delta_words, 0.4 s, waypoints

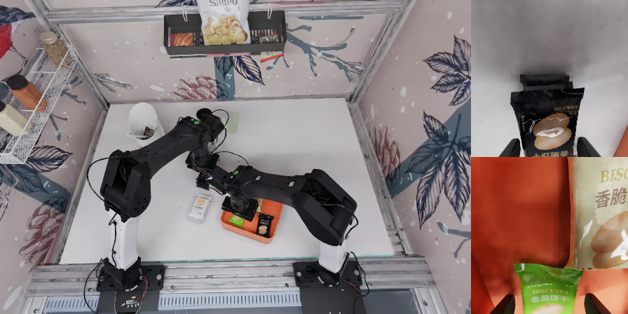R 0 843 288, 0 100 0, 91 0 -42, 59. L -125 800 429, 0 100 0, 95 0 -31, 48. Camera 866, -2 85 52, 100 2 0

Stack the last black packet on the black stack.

R right 4 down 4 away 1 tipaway 0 close 9 L left 3 down 10 away 6 tipnear 1 ccw 1 open 11
